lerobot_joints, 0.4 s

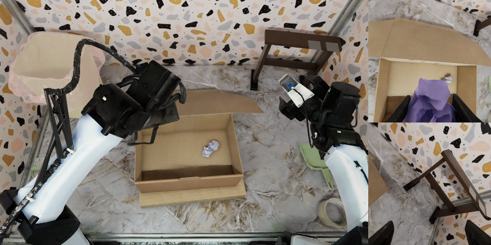R joints -10 80 62 -8 -16 -53, 438 -338 258, 91 11 -41, 38 -65 66, 87. L joints -43 104 124 -79 -14 -51, 331 55 308, 53 -17 -83, 13 -95 28, 49. Camera -4 -1 850, 48 0 -87, 0 -100 0
{"right_j1.pos": -9.7, "right_j2.pos": 80.5, "right_j3.pos": 62.5, "right_j4.pos": -8.4, "right_j5.pos": -16.0, "right_j6.pos": -53.1, "right_grip.pos": 94, "left_j1.pos": -43.4, "left_j2.pos": 104.0, "left_j3.pos": 123.6, "left_j4.pos": -79.0, "left_j5.pos": -13.8, "left_j6.pos": -50.8, "left_grip.pos": 53}

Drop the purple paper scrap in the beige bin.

{"right_j1.pos": -8.0, "right_j2.pos": 94.5, "right_j3.pos": 69.5, "right_j4.pos": 15.8, "right_j5.pos": 9.1, "right_j6.pos": -77.8, "right_grip.pos": 95, "left_j1.pos": -24.8, "left_j2.pos": 101.7, "left_j3.pos": 126.8, "left_j4.pos": -71.9, "left_j5.pos": -12.1, "left_j6.pos": -37.0, "left_grip.pos": 47}
